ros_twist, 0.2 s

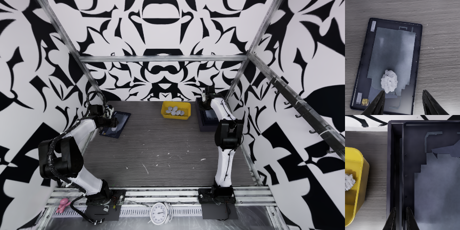R 561 -303 119, 48 1 -88, 2 -100 0, 15. L 437 361 101, 55 -4 -84, -6 -100 0, 54. Camera -49 -55 801, 62 -1 -78, -1 -100 1

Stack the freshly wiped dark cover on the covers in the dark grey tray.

right_twist: {linear: {x: -0.023, y: 0.005, z: 0.070}, angular: {x: -0.01, y: -0.03, z: 0.00}}
right_gripper: {position: 0.016}
left_twist: {linear: {x: 0.000, y: 0.000, z: 0.000}, angular: {x: 0.00, y: 0.00, z: 0.00}}
left_gripper: {position: 0.055}
